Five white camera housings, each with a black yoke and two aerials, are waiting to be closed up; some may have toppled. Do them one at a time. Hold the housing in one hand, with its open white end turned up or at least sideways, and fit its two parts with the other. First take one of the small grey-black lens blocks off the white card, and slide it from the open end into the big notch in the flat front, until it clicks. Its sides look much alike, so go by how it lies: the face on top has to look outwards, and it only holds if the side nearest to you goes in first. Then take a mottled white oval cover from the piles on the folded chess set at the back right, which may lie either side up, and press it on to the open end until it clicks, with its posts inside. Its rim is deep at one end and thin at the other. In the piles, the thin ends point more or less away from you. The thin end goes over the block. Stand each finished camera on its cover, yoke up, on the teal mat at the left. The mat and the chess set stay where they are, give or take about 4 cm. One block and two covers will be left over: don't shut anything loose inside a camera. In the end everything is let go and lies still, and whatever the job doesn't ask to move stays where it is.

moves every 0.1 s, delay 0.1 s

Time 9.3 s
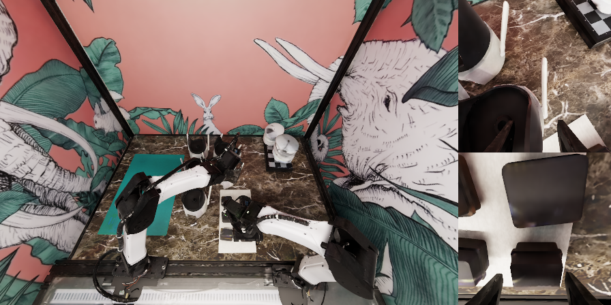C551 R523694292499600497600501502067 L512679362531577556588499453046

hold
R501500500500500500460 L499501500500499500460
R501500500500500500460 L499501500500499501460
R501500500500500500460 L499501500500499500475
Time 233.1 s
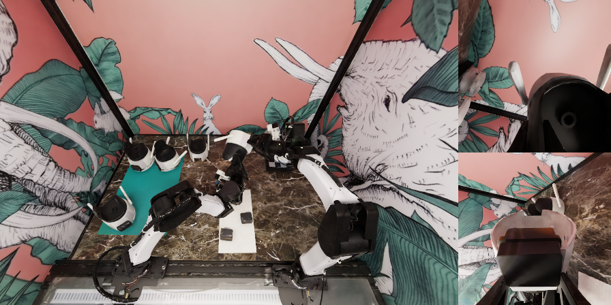C551 R528636369419539545546588506053 L514655369509483598445417490017

R539487484510501496500 L496500500
R545490482511501494500 L496500500
R535495487509501494500 L496500500
R534503491513501490500 L497495501501499504490
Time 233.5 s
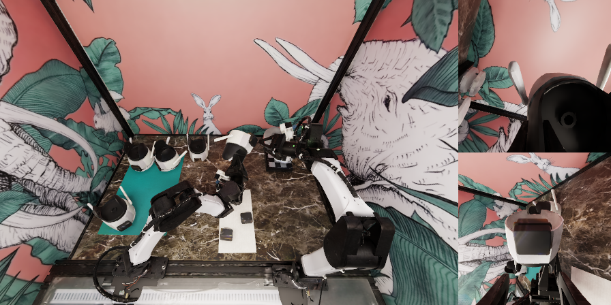C551 R540631364421537549548587511053 L514655369509483598445417490017

R536511493517500487500 L498489501503501509490
R540517497520501483500 L500482501506504516490
R543517502523501480500 L501475501508507520490
R538516505526500478500 L501468500510509522490
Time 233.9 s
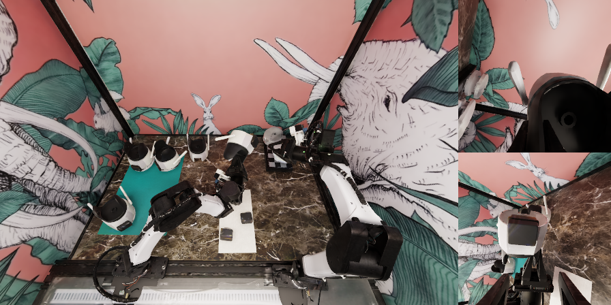C551 R549634361425539553556580521053 L515655368511483598454412490017

R536516508527500477500 L499460501512509522490
R536516510528501476500 L500459500514509523490
R537515512528501475500 L501463498514509524490
R537514513529502474500 L503469496514510525490
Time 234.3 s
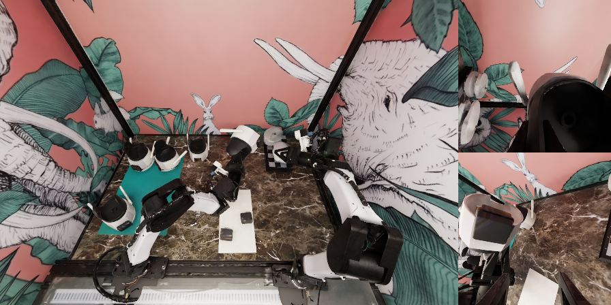C551 R558641362430540558567565536053 L516647369523477595473405484017

R538513513528502473500 L503472495514510525490
R537514513528502473500 L502472494514510525490
R537513513527502472500 L502472493514509524490
R537515513526503472500 L501472492515509524490
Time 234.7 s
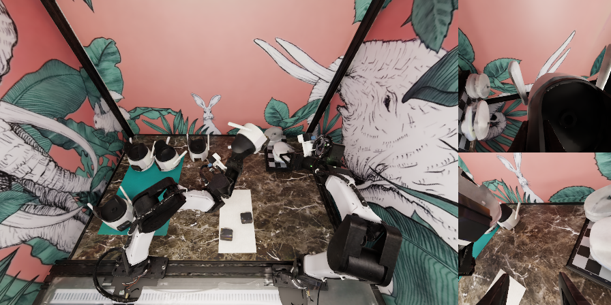C551 R565647364437540566577541549053 L518641368538475589496403474017

R537515512525503472500 L500474492515509523490
R537516512525503473500 L499477491515509523490
R537517512524503473500 L498479491515509523490
R536517512523503473500 L498480490516509523490
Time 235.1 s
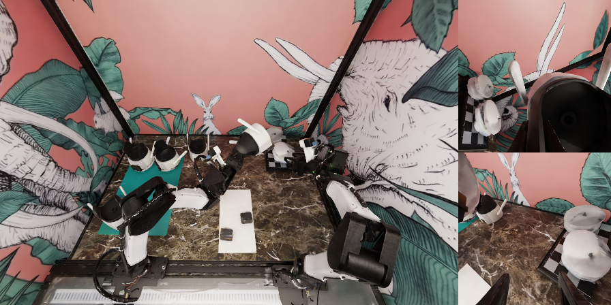C551 R572651365444538574582513556053 L519637366551475582516409462017

R535517511523503473500 L497481490516509522490
R534515510523502472500 L496482490516508520490
R534514509523502472500 L495483490515507518490
R533512509523502472500 L495485491513506514490
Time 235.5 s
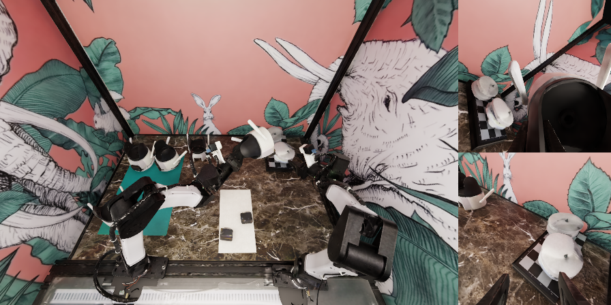C551 R579656367450534580581484557053 L520635364564478574532420449017

R531512508523502473500 L494485492511505511490
R529511507522502473500 L493486494523498521490
R527511507522502473500 L492486496536492533490
R526510507522501473500 L492486497547487542490
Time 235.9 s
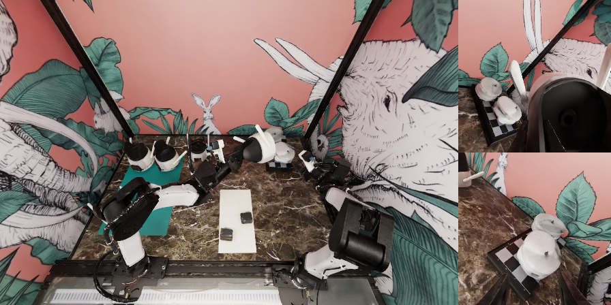C551 R585660368456529585573457552053 L521634361571482568544436437017

R525510507522501473500 L491486498552484546490
R523510506522501473500 L490484499555483548490
R521510505522501473500 L490483500557482549490
R519510505521501473500 L490482500558482549490
